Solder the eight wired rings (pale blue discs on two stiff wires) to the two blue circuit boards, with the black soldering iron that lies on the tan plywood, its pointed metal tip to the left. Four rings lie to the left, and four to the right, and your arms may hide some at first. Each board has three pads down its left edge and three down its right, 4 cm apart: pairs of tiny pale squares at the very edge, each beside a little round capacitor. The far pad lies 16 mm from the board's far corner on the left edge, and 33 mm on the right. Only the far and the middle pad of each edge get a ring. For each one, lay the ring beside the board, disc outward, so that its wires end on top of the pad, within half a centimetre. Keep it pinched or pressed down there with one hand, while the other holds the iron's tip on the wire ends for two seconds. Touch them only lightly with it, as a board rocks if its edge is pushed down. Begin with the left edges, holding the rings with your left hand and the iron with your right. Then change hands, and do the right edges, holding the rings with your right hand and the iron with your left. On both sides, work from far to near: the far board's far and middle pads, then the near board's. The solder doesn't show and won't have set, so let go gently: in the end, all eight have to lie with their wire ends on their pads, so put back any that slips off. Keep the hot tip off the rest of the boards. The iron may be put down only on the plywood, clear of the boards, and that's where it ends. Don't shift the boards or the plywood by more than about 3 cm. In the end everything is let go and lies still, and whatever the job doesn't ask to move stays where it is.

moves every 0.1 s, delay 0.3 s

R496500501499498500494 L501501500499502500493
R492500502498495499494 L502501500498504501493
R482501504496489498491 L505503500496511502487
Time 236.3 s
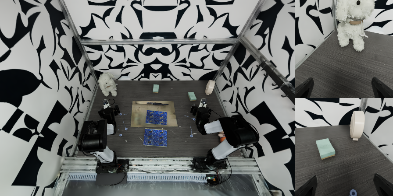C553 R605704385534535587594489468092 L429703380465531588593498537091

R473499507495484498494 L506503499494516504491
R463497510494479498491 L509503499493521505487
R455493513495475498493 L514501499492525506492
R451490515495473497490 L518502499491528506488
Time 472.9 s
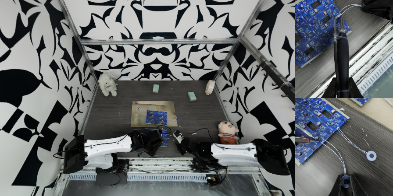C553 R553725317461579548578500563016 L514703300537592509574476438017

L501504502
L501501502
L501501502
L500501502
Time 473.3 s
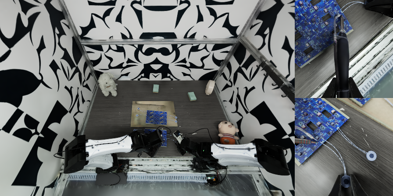C553 R553725317461579548578500563016 L514705300537593509575476438017

L500501502
hold
hold
hold
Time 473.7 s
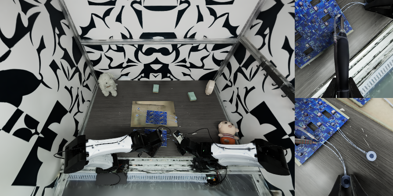C553 R553724317461579548578500563016 L514705300537592509575476438017

hold
hold
hold
hold
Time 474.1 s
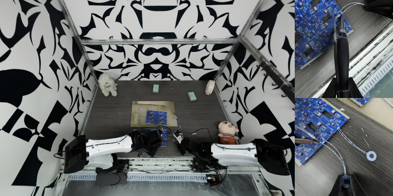C553 R553724317461579548578500563016 L514705300538592509574476438017

hold
hold
hold
hold
hold
L500499500
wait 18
L498498500
L496497500
L496497500
L497497500
L497492500
L497488500
L497478500
L498468501
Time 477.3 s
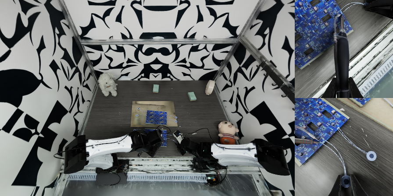C553 R553724317461579548578500563016 L514705300538592509574475438017

L500472501
L499481500
L496492499
L496496499
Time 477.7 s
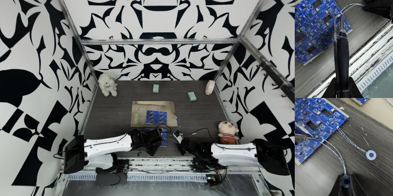C553 R553725317462579547578500563016 L514700300537593508575476438017

L498495500
L500494500
L500494501
L501495501
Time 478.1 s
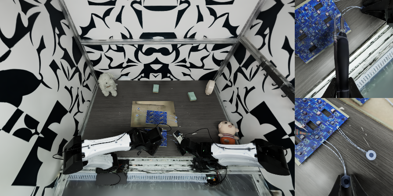C553 R553725317462579547578500563016 L513699300536593508575476438017

L501496501
L501497501
hold
hold
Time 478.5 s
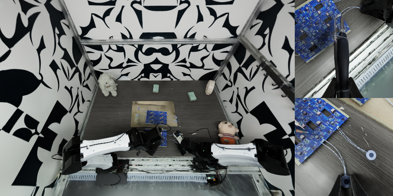C553 R553725317462579547578500563016 L513698300537593508575476438017

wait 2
L501500501
R499500500 L502500501
L504502501
R499500500 L505504502
L505509501
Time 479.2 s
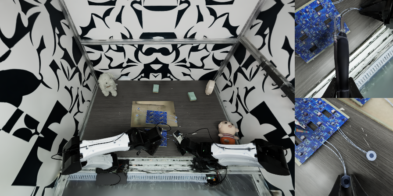C553 R553725317461579547578500563016 L513697300537592509574476438017

R500501500 L505512501
L505513501
L503515501
R499501500 L501519500
